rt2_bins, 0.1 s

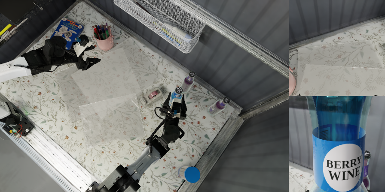R 539 -282 234, 90 44 1, 44 -90 1, 49. L 472 125 235, 78 -39 -49, -43 -90 3, 69. Camera 244 -343 1120, 23 18 -96, 62 -78 0

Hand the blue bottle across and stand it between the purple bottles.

0 138 122 125 127 128 119 238 131 136 127 129 129 137 103
